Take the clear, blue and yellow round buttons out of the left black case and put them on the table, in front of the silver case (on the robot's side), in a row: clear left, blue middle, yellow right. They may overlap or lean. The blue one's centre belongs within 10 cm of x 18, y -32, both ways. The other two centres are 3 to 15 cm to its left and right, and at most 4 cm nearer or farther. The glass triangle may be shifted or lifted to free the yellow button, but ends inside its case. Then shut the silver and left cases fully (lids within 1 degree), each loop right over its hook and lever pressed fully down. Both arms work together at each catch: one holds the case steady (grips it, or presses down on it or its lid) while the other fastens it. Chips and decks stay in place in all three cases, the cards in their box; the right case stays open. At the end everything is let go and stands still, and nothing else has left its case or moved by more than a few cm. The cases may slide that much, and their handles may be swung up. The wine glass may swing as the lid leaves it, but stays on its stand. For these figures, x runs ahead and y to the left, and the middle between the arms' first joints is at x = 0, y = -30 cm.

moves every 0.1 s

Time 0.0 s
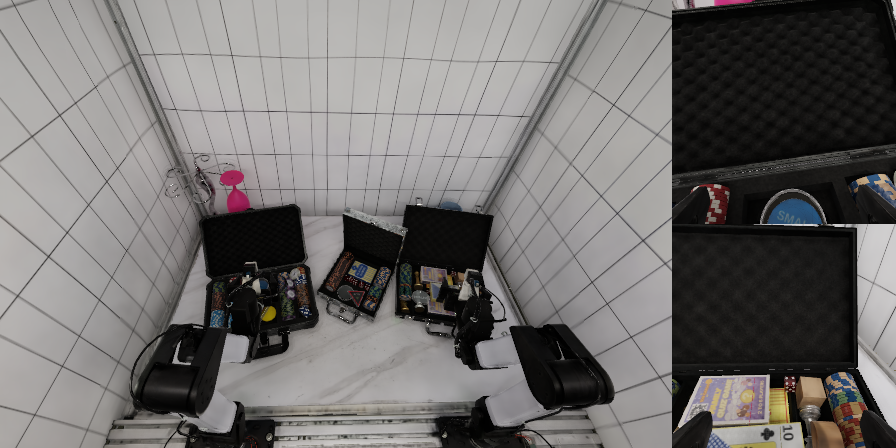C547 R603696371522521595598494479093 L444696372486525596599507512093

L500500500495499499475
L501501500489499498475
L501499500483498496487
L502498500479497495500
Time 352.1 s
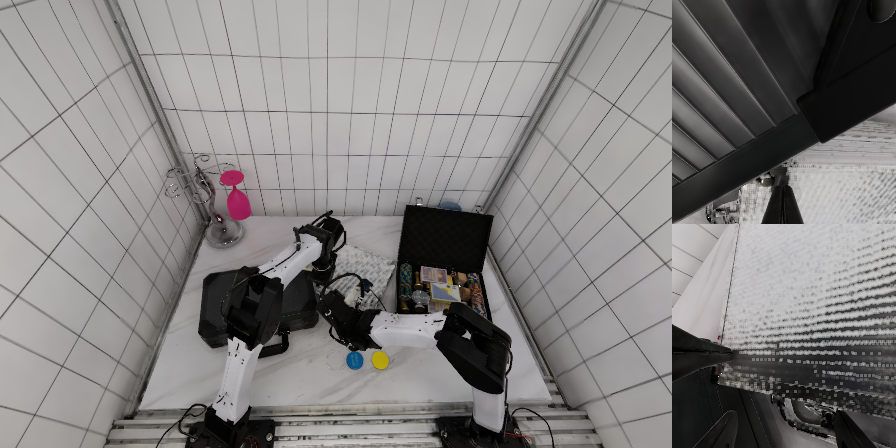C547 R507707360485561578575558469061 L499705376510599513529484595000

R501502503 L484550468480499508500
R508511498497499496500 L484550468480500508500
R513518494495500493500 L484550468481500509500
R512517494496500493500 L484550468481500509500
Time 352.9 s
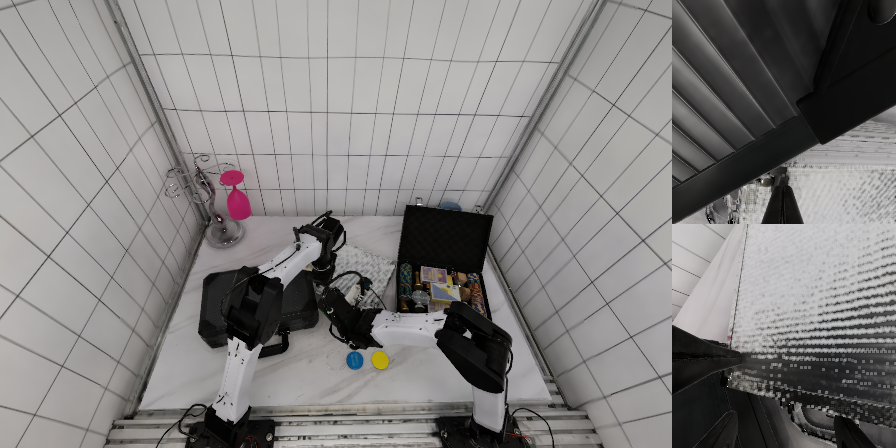C547 R506707361482560578574561470061 L499705376510599513528484595000

R504505498 L484550468481500509500
R503503499 L484550468481500509500
R502503499 L483550469481499509500
R502503499 L483550469481499509500
R502503499 L483550468481499509500
R502503499 L484550468481500509500
R502503499 L484550468481500509500
R502503499 L484550468481500509500
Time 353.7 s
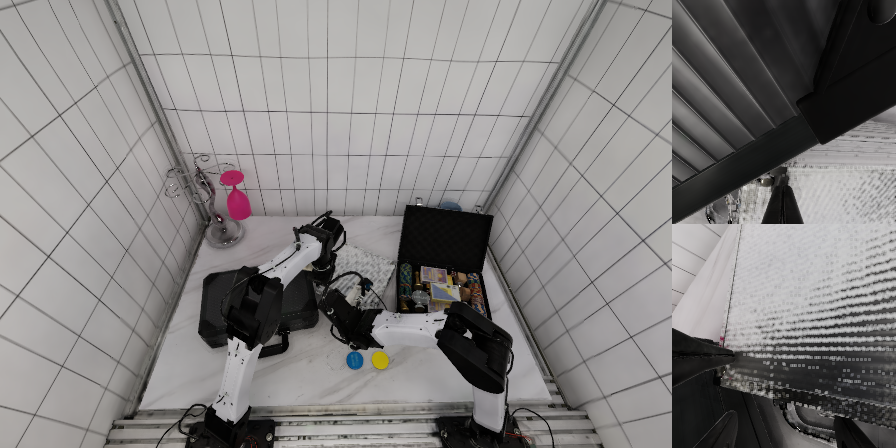C547 R508708361483562577575559469061 L499705376510599513528484595000

L484550468481500509500
R497497502 L483550469481499509500
R496496503 L483550469481499509500
R496496503 L483550469481499509500
R501496497 L484550468481500509500
R505497492 L484550468481500509500
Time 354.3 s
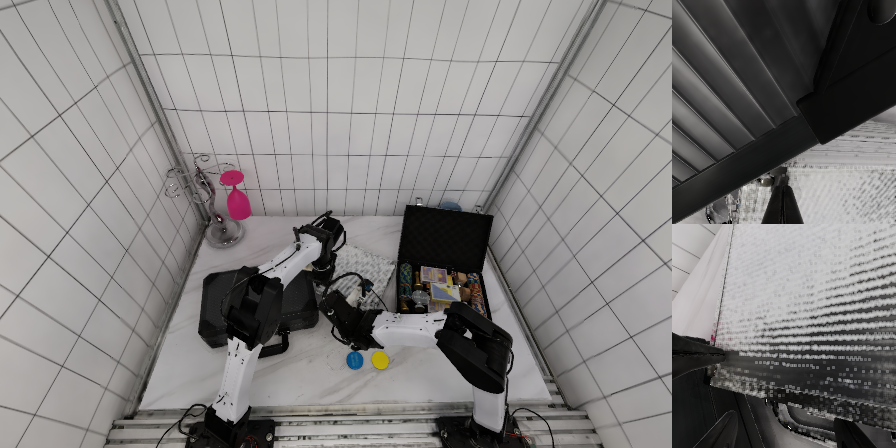C547 R509709360484562577576558469061 L499705376510599513528484595000

R506497492 L484550468481500509500
R504495491 L483550469481499509500
R498491491502501503500 L483550468481499509500
R497491489502501503500 L484550469481500509500
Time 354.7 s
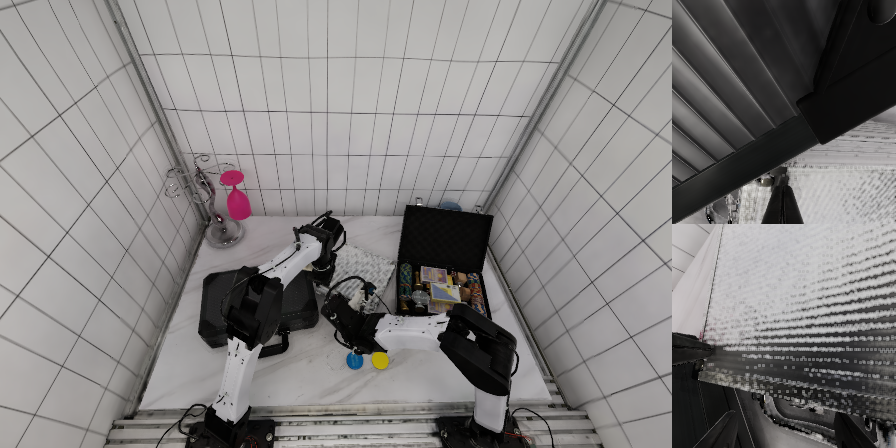C547 R510710358484563576576557469061 L499705376510599513528484595000

R497493489502501502500 L484550468481500509500
R499494490 L484550468481499509500
R500495490 L483550468481500509500
R502496490 L483550469481499509500
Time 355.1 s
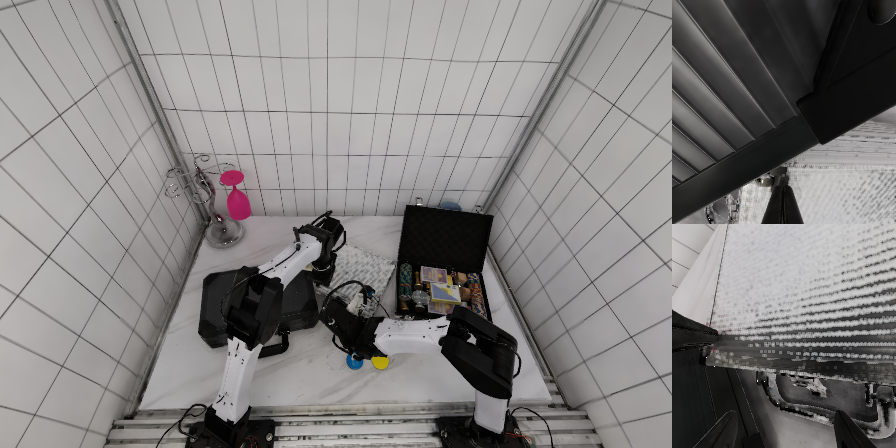C547 R509709355483562577576558470061 L499705376510599513528484595000

R502496492 L483550469481499509500
R503496495 L484550468481500509500
R503496497 L484550468481500509500
R503496498 L484550468481500509500
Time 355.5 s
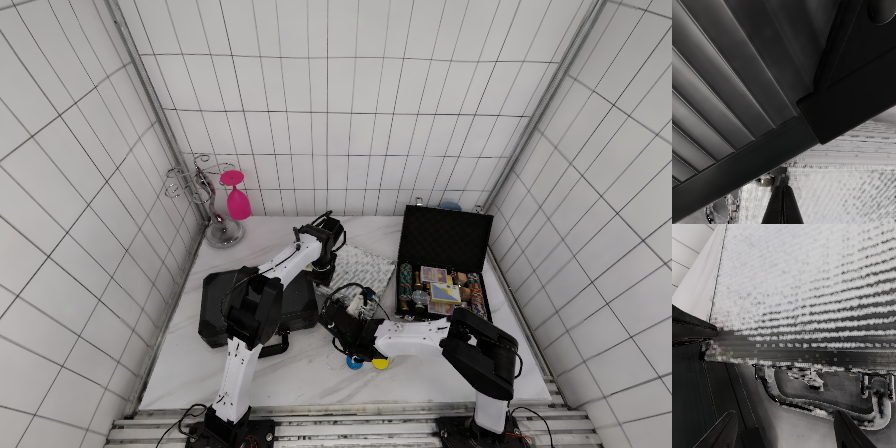C547 R509709354484562577575558470061 L499705376510599513528484595000

R502496498 L483550469481499509500
R502495498 L483550469481499509500
R502496498 L484550468481500509500
R501498498 L484550468481500509500
L484550468481500509500
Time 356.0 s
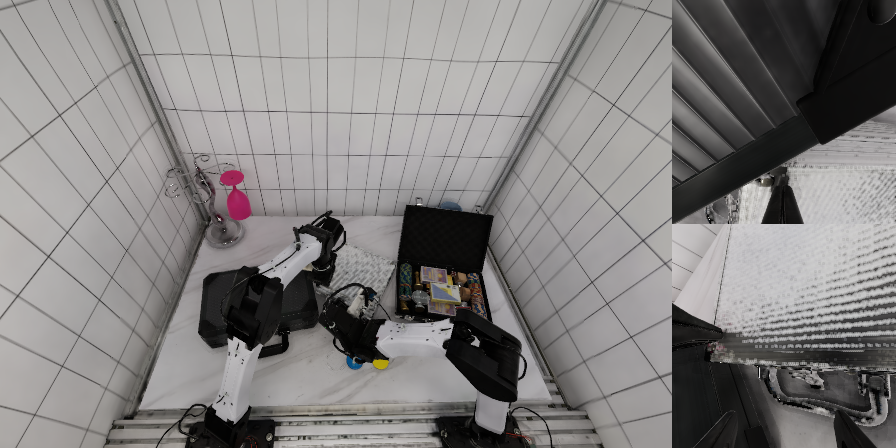C547 R509708353484561578575559469061 L499705376510599513528484595000

L483550469481499509500
L483550469481499509500
L483550468481499509500
R500501500500500500460 L484550468481500509500
R500501500500500500460 L484550468481500509500
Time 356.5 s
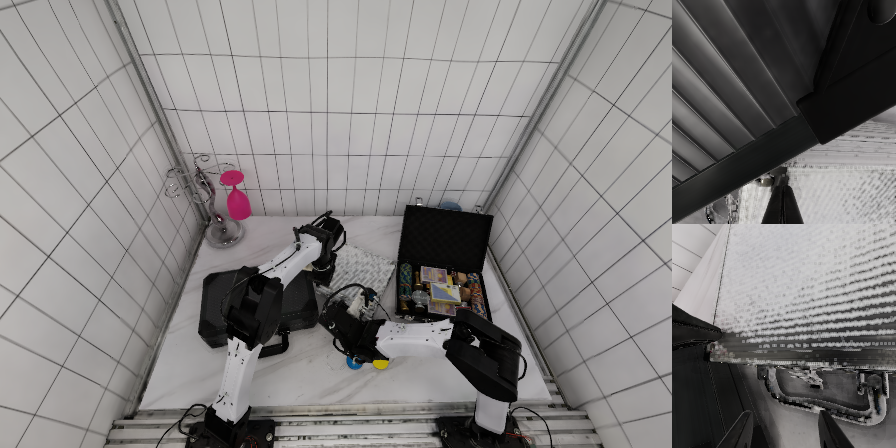C547 R510708353484561578575559469032 L499705376510599513528484595000

R500501500500500500460 L484550468481500509500
R500500500500500500479 L483550468481499509500
R500500500500500500493 L483550469481499509500
L483550469481499509500
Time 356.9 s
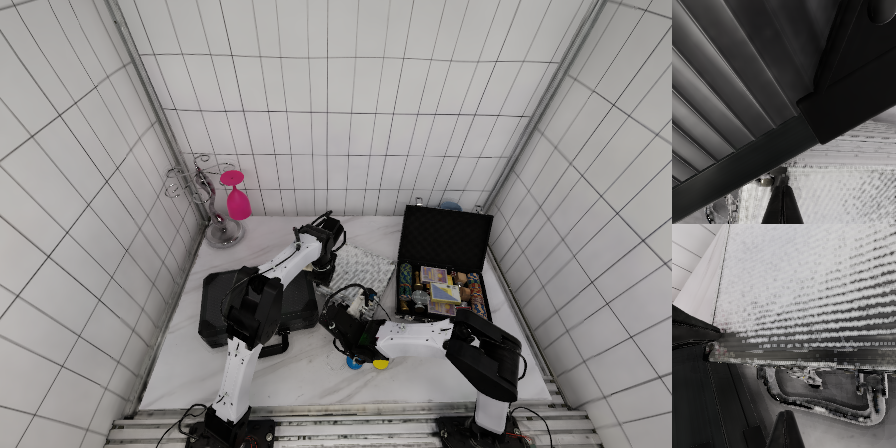C547 R510708353484561578575559469000 L499705376510599513528484595000

L484550468481500509500
L484550468481500509500
R499504500496501497500 L484550468481500509500
R498507499492502493500 L483550469481499509500
R497510499488503490500 L483550469481499509500
R495514499486503488500 L483550468481500509500
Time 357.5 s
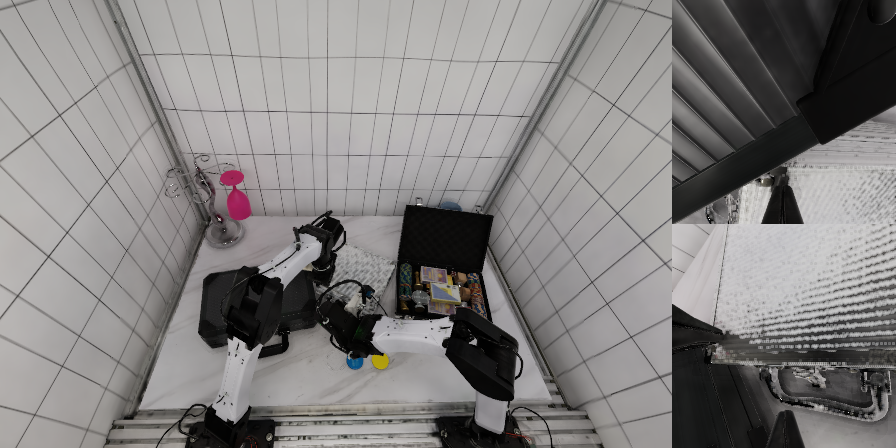C547 R508706354489565575576554465000 L499705376510599513528484595000

R500522496484503486500 L484550468481500509500
R504527494482503485500 L484550468481500509500
R505526493482503485500 L484550468481500509500
R505524493483503486500 L484550468481500509500
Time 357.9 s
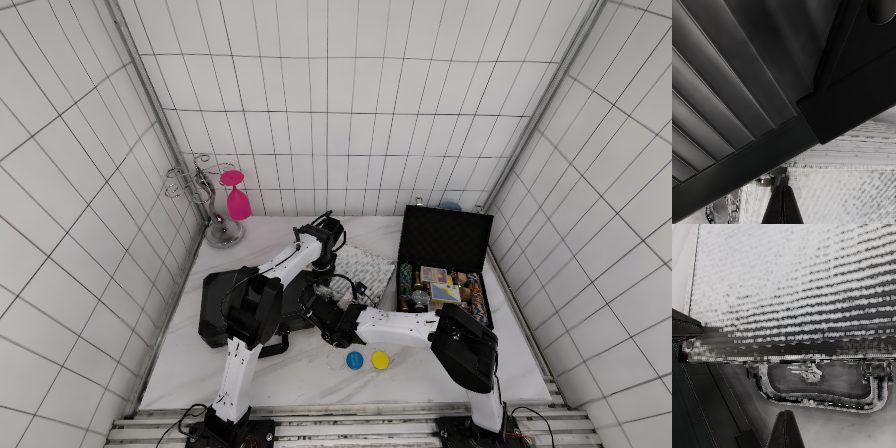C547 R507710354499574567581540457000 L499705376510599513528484595000

R505520493486502490500 L483550469481499509500
R507517494490501493500 L483550469481499509500
R506515495492501495500 L483550469481499509500
R503512497494500497500 L484550468481500509500
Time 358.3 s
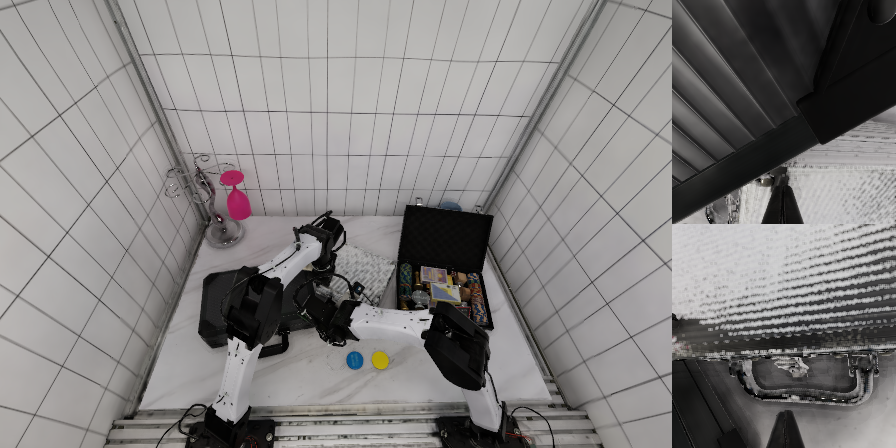C547 R508711352504578563582533454000 L499705376510599513528484595000

R501511498495500498500 L484550468481500509500
R500511499496500499500 L484550468481500509500
R499509500497500499500 L483550469481499509500
R500506500 L483550468481499509500
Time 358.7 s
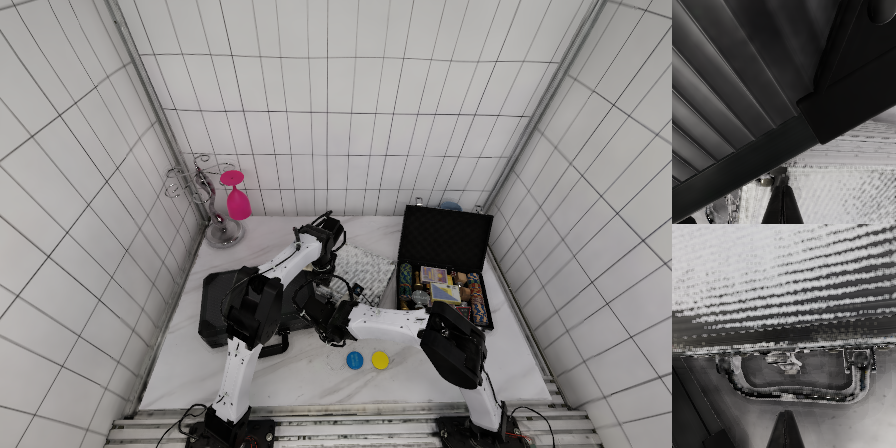C547 R508714352505580560583530453000 L499705376510599513528484595000

L484550468481500509500
L484550468481500509500
L484550468481500509500
L483550469481499509500
L483550469481499509500
L483550469481499509500
L484550468481500509500
L484550468481500509500
L484550468481500509500
L483550468481500509500
L483550468481500509500
L484550468481500509500
L484550468481500509500
R501501505500499502500 L484550468481500509500
R502503510499498504500 L483550469481499509500
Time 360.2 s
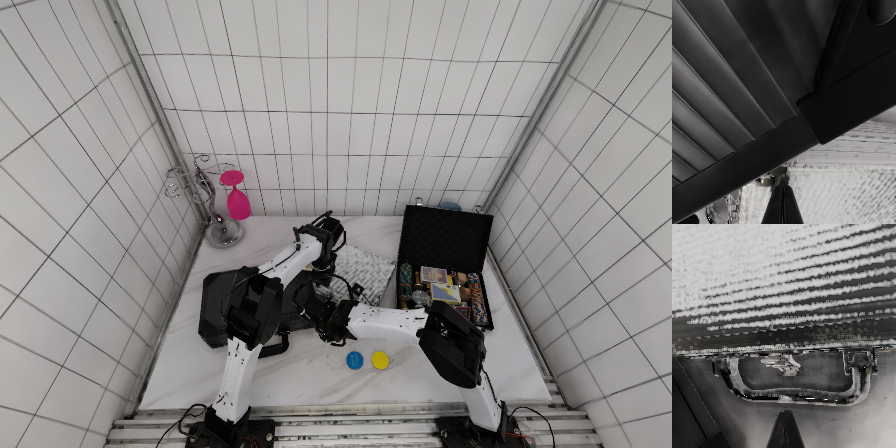C547 R508714352505580560583530452000 L499705376510599513528484595000

R504507511499497504500 L483550469481499509500
R505510509498496504500 L483550469481499509500
R503511505499496503500 L484550468481500509500
R499509504500496502500 L484550468481500509500
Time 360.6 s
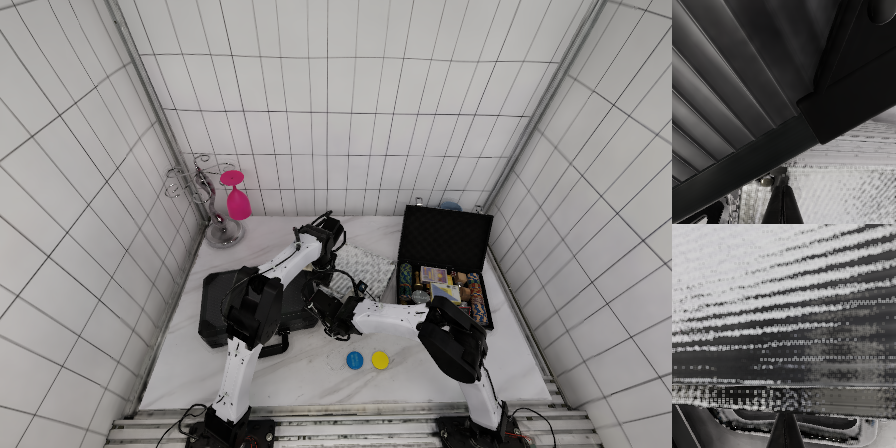C547 R510718356504581559582531452000 L499705376510599513528484595000

R498505502500496502500 L484550468481500509500
R499505503500497501500 L483550468481500509500
R502507503499497500500 L483550469481499509500
R504507503 L484550468481500509500
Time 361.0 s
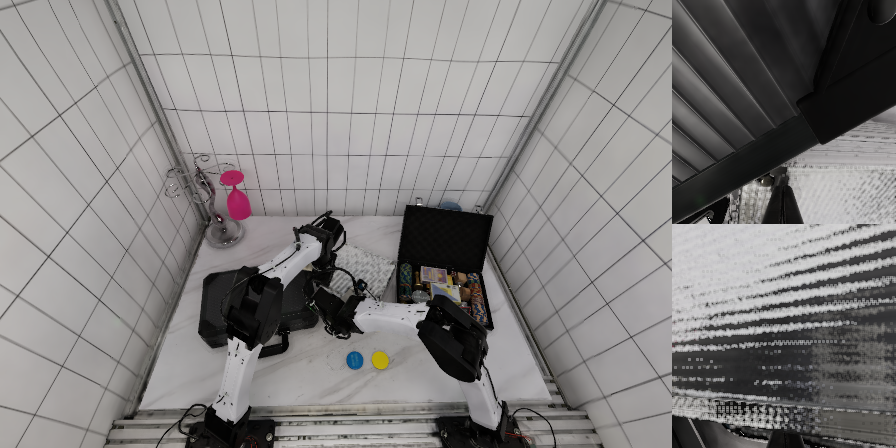C547 R510718358501581559582534453000 L499705376510599513528484595000

R505507503499497499500 L484550468481500509500
R507507505 L484550468481500509500
R508507506 L483550469481499509500
R508506505 L483550469481499509500
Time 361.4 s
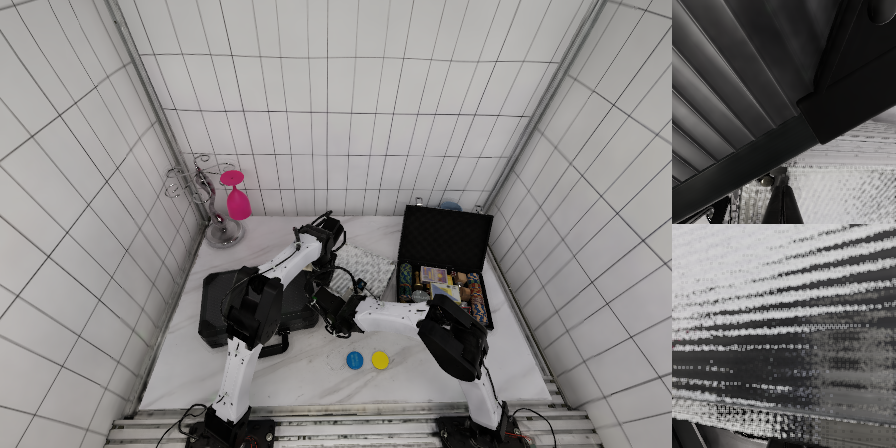C547 R509718358499581558582534454000 L499705376510599513528484595000

R509506505 L484550468481500509500
R509505505 L484550468481500509500
R509505505 L484550468481500509500
R509505505 L483550469481499509500
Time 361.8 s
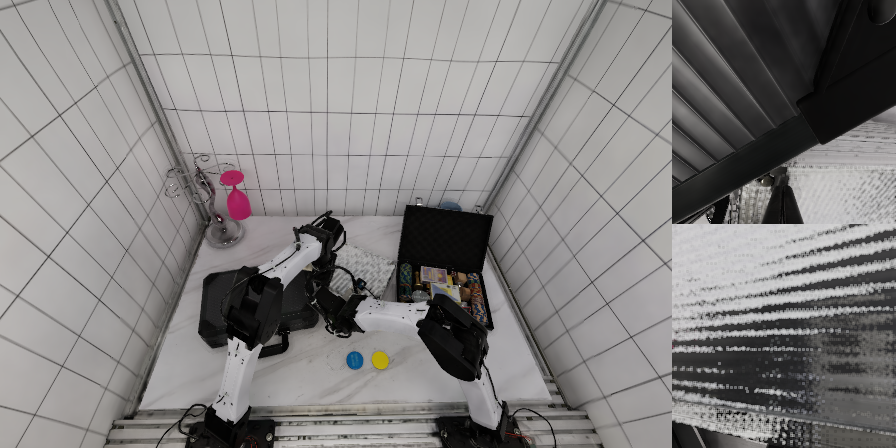C547 R509719358498581558583534455000 L499705376510599513528484595000

R509504504 L483550469481499509500
R508503503 L483550469481500509500
R506501503501502498500 L484550468481500509500
R505500503501502498500 L484550468481500509500
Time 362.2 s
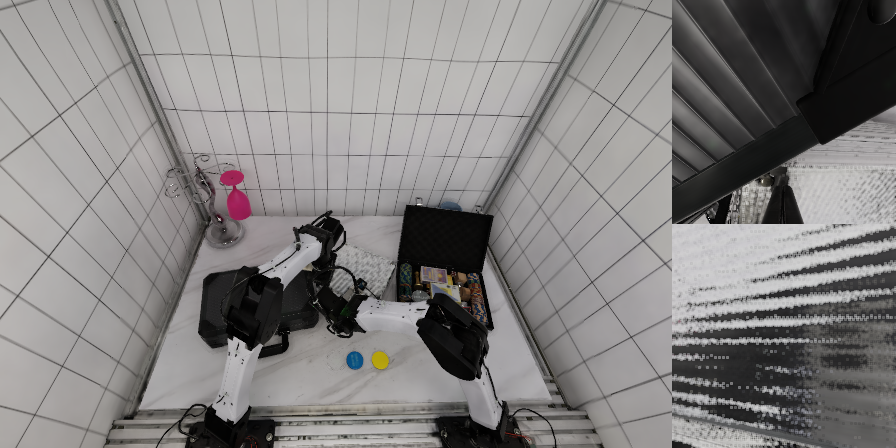C547 R510720359498582557583534456000 L499705376510599513528484595000

R505499503501502498500 L484550468481500509500
R505499503 L483550469481499509500
R505499503 L483550468481500509500
R505499503 L484550468481500509500
R504499503 L484550468481500509500
R502497498 L484550468481500509500
R499496492 L483550469481499509500
R498492487 L483550468481500509500
R497488483 L483550468481500509500
R494482478 L484550468481500509500
